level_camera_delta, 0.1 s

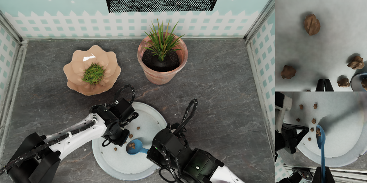R 41 780 111, -47 85 24, 74 52 -42, 4. L -86 898 185, 11 99 -7, 86 -13 -50, 0. Camera 916, -1 91 40, 100 1 0

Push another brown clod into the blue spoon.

R501506499499500499496 L505500499501500499500
